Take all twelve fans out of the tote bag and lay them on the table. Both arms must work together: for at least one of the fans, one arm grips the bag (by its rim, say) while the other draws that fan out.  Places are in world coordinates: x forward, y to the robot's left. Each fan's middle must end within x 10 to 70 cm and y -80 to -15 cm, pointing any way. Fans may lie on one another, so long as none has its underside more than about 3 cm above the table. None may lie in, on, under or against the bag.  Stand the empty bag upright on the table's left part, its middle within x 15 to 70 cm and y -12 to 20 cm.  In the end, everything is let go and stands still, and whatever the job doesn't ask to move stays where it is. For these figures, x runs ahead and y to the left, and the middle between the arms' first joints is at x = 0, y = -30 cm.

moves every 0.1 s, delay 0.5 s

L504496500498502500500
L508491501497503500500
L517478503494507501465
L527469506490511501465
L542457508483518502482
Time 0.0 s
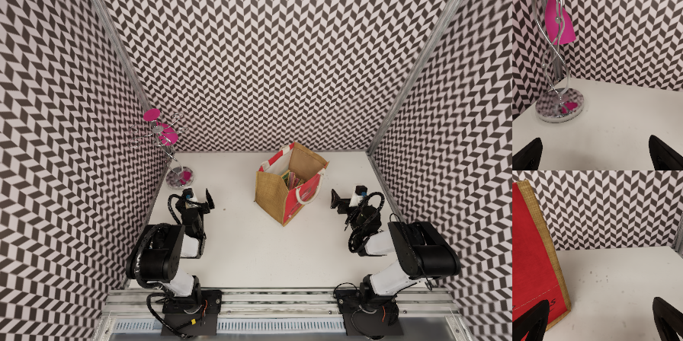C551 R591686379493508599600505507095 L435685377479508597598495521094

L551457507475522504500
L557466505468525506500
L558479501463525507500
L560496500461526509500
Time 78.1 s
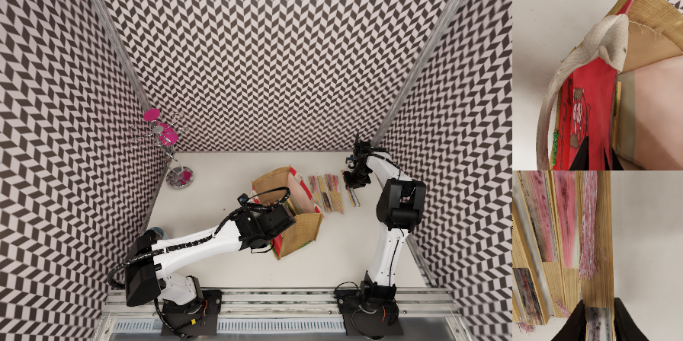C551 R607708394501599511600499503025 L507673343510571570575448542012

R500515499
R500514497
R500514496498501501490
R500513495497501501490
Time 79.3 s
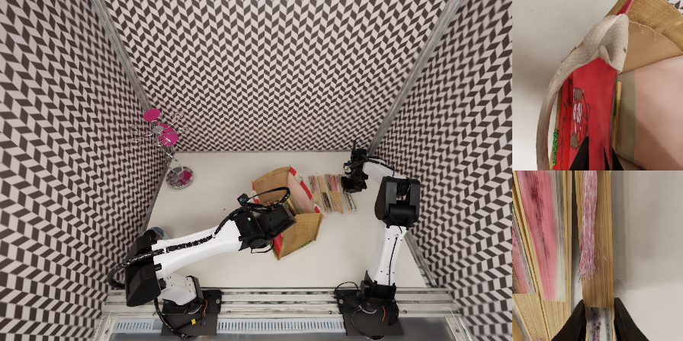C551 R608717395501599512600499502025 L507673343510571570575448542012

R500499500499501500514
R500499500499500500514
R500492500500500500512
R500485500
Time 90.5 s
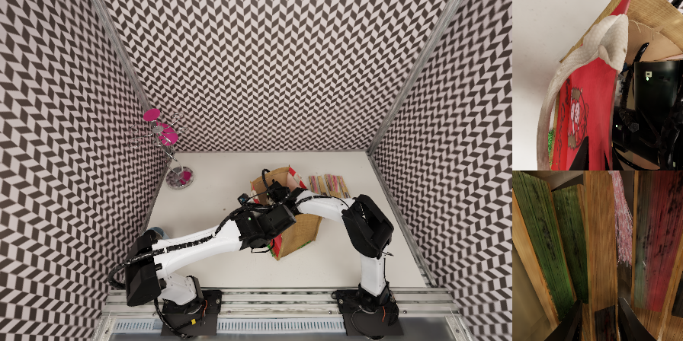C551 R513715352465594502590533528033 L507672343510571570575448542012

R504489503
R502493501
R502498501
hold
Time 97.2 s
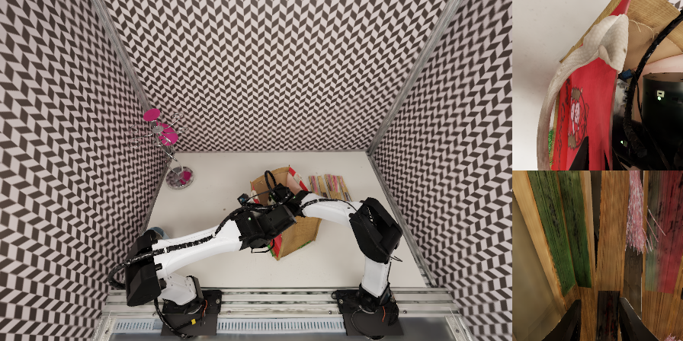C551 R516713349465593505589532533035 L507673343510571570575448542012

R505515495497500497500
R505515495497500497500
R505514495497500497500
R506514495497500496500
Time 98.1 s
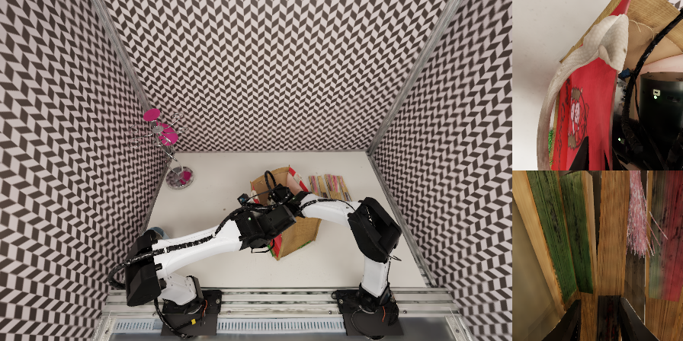C551 R515714350463593506588533533035 L507673343510571570575448542012

R502500498497500496500
R500494500497500496500
R503491499498500497500
R505489499
R507489499
R509488499
R509489499
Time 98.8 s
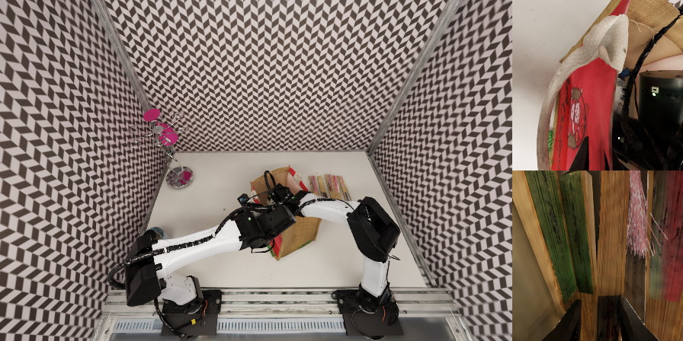C551 R515714350465593504589532532035 L507673343510571570575448542012

R508489499
R508489498
R508489498
R508489498
R507489498
R505489499
R502489502
R499491504
R499495504
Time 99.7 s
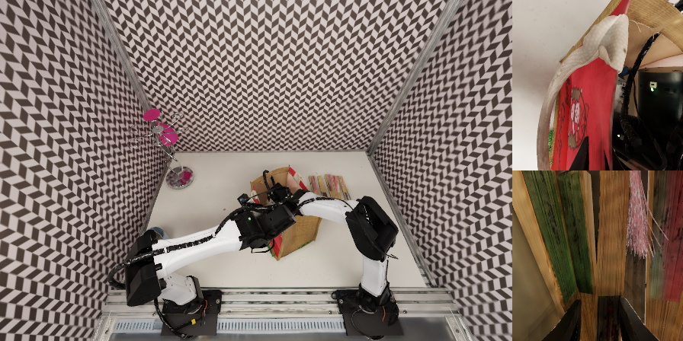C551 R515714349466594503589531532035 L507673343510571570575448542012

R498499503
R498499503
R498500502
R499500502
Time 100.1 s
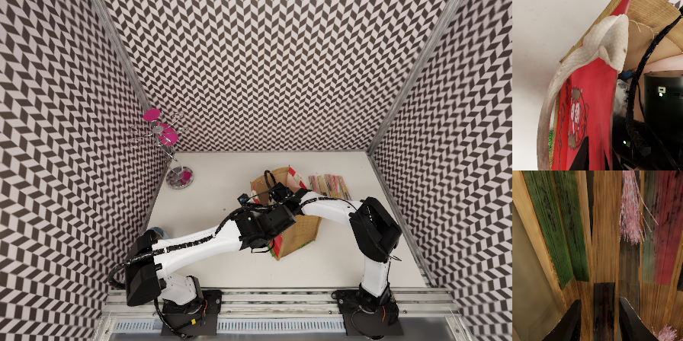C551 R517711349467594502590531532035 L507673343510571570575448542012

R499500502
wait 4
R499503501
R499505501
R499512501
R500519500
R501522499
R502523498
R502519498
R502515498
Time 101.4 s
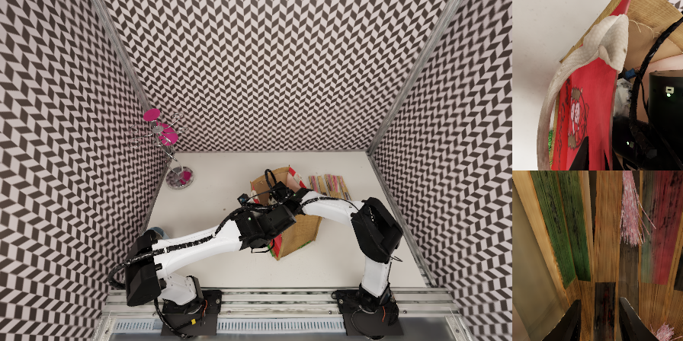C551 R517711349466594503589532533035 L507673343510571570575448542012

R502512497
R502512497
R503513496498500498500
R503511496498500498500
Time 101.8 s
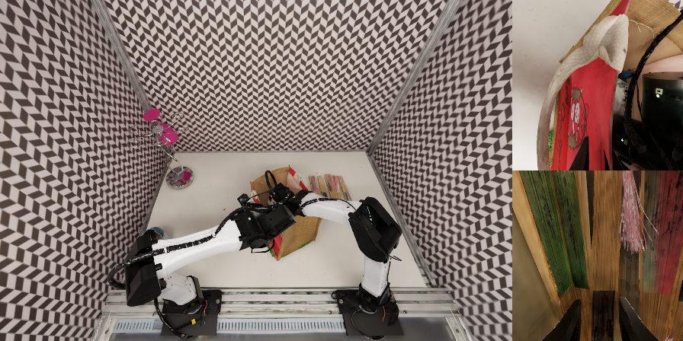C551 R516714350465594504589532533035 L507673343510571570575448542012

R502507497
R500503499
R500503499
R500503499
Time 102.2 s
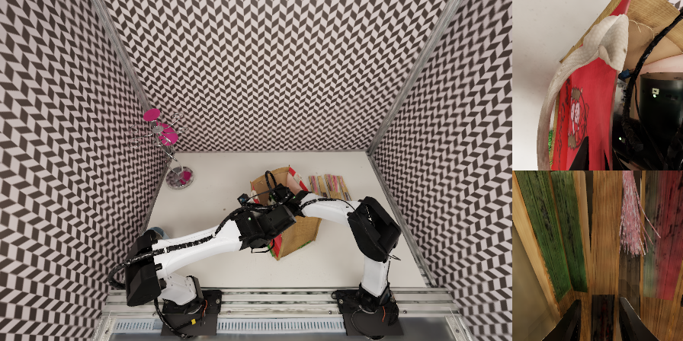C551 R516715350465594504589532533035 L507673343510571570575448542012

R500503499
R500503499
R500503499
R500503499
R501503499
R501503500
R501503500
R501503499499500499464
R500503499499500499464
R501502498499500499475
R501502499499500499475
R501503499499500499475
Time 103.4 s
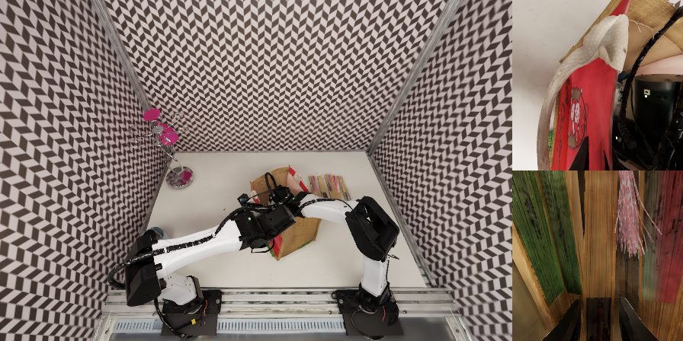C551 R517716349466594503589532533035 L507673343510571570575448542012

R501503499
R501497499
R501492499
R501476498
R500459499
R500452500
R500448501
R500456500503500503490
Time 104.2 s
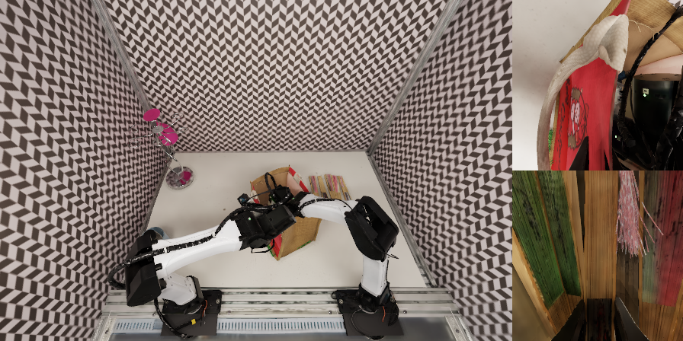C551 R517717350466594504589531532026 L507673343510571570575448542012

R501464499503500503490
R500469501503500503490
R498472503504500504490
R497472504505500505490
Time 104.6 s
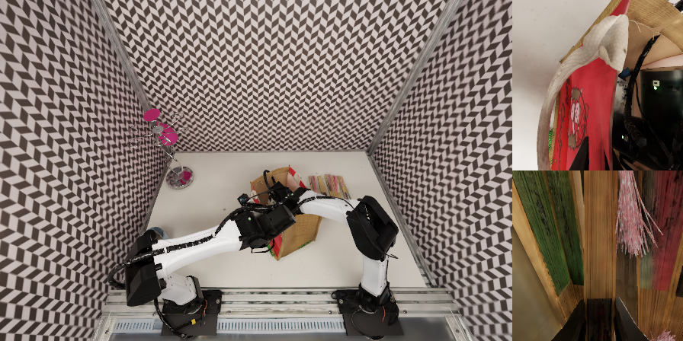C551 R517711350468595501590530532026 L507673343510571570575448542012

R496472504505500505490
R496474504505500504490
R497481504503500503490
R499492502
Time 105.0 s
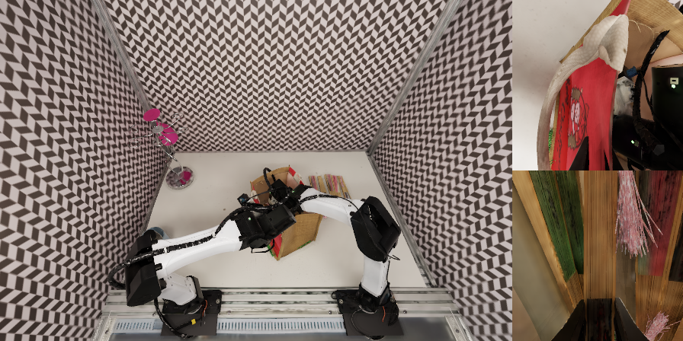C551 R518709348470595499591529531026 L507673343510571570575448542012

hold
R501503498
R501503499
R500503500
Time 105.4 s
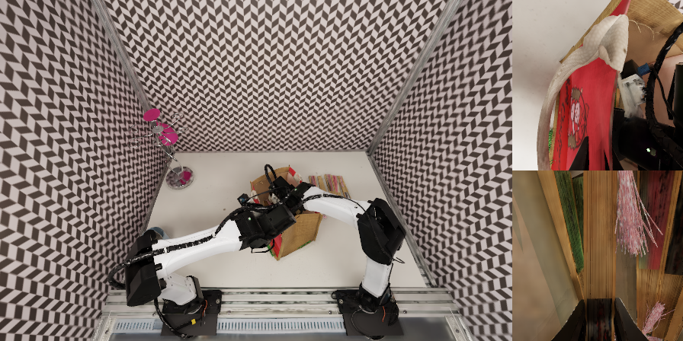C551 R517702350466594503589531532025 L507673343510571570575448542012

R500503500
R500502500
R500503500
R500502500
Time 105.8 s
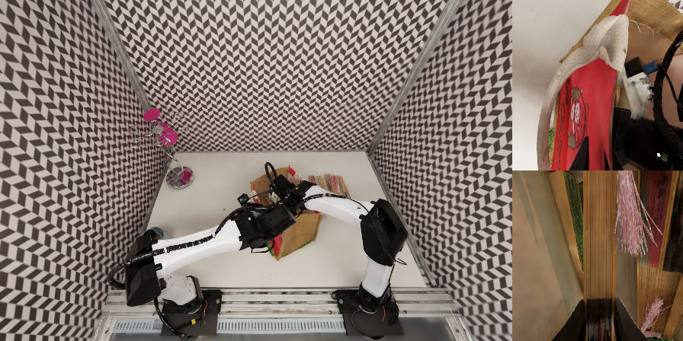C551 R517702349466594503589531532025 L507673343510571570575448542012

R500502500
R500502500
R501498500501499499490
R502493500502499498490
R510481503508496493490
R516469506513493488490
R519452510520491489490
R520439511524491492490
R517427515525494500490
R512420519524497507490
R506418520520499509490
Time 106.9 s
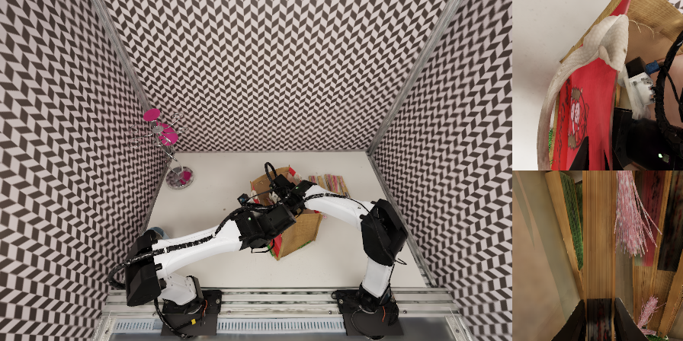C551 R519700350472596506590524535025 L507673343510571570575448542012

R501418521516499510490
R501415519511500507490
R504416514506500504490
R511432509502500499490
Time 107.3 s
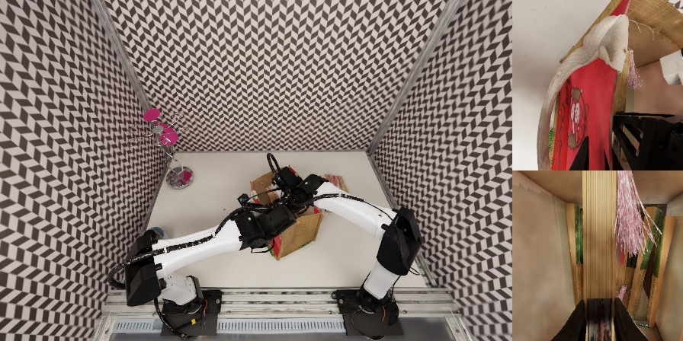C551 R523680354472592526587514547025 L507673343510571570575448542012

R519455505497500494490
R543489506494501488490
R561507511495502485490
R580518516496503483490
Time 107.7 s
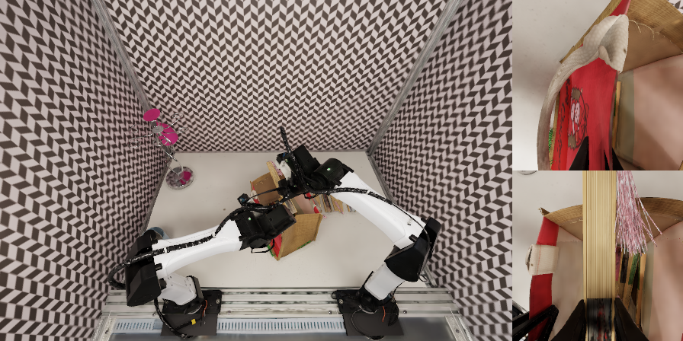C551 R521649362460582542585516549025 L507673343510571570575448542012

R585512520501502484490
R585504521505501486490
R583500523507500487490
R575513524504501490490
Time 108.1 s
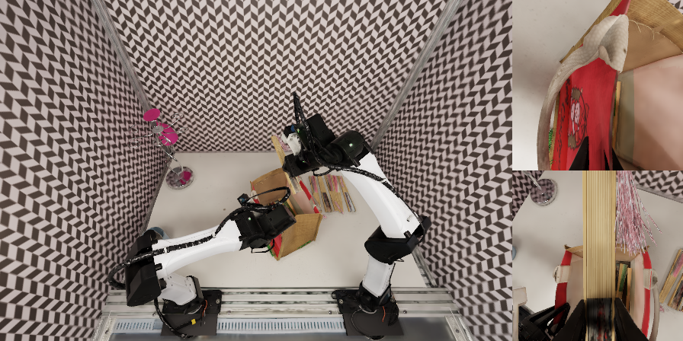C551 R531636368466583545588511547025 L507673343510571570575448542012

R568528525500504492490
R560549522493507496490
R554558522491510499490
R552564523490513501490
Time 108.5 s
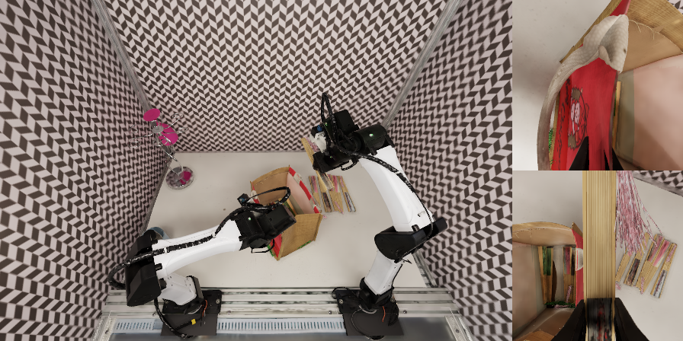C551 R560642375483588544592497540025 L507673343510571570575448542012

R551570525488514503490
R551574526487515503490
R552575524487516503490
R547571520488514503490
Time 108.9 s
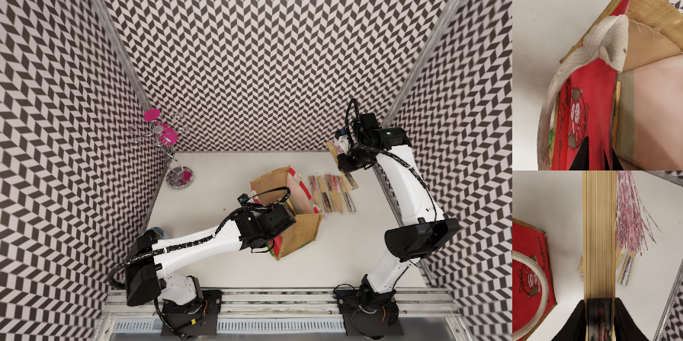C551 R585656381495593538595492530025 L507673343510571570575448542012

R542568517490513503490
R531564514493509502490
R524562512497506502490
R514553509499504501490
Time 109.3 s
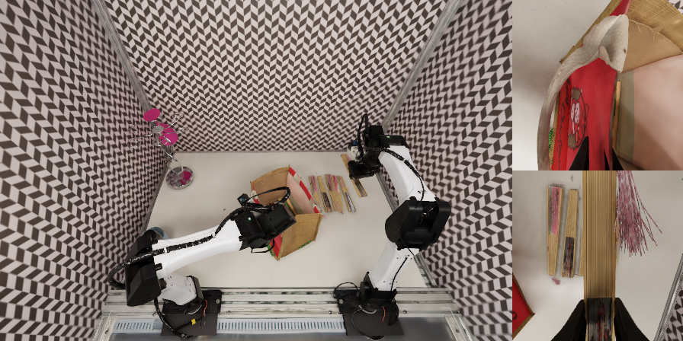C551 R604679387500598522599497514025 L507673343510571570575448542012

R509547506
R505537506
R503530505
R502523504
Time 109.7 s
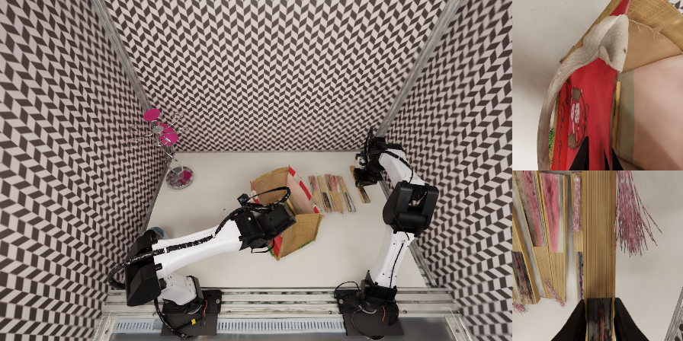C551 R616701391501599512600499503025 L507673343510571570575448542012

R501519502
R501514500
R500512499
R500511498
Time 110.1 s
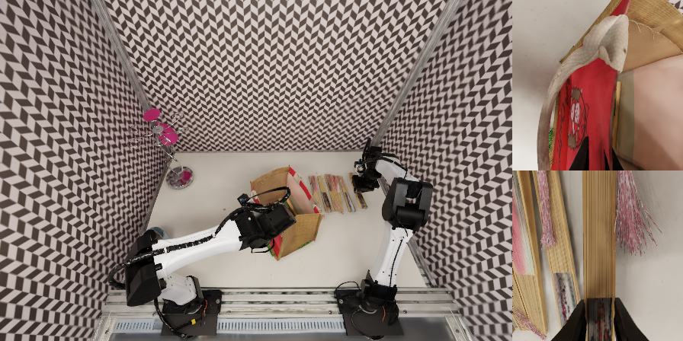C551 R618712392501599512600499501025 L507673343510571570575448542012

R500511496
R500510496
R500510495
R500509496
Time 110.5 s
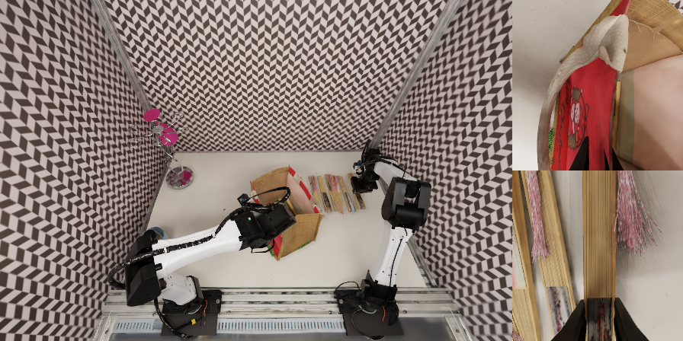C551 R618714394502599514600498501025 L507673343510571570575448542012

R499506497
R499502499
hold
hold
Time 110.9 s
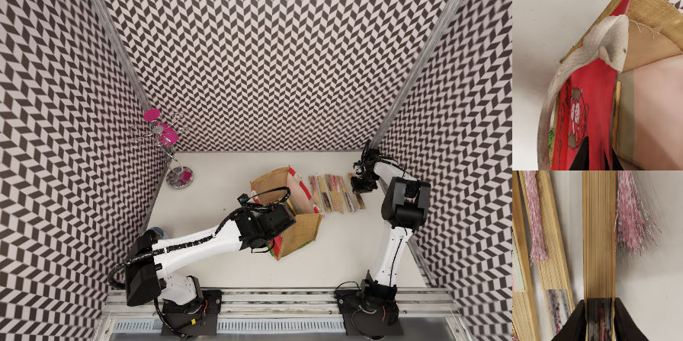C551 R619715393502599513600498501025 L507673343510571570575448542012

hold
hold
hold
R500499500500500500514
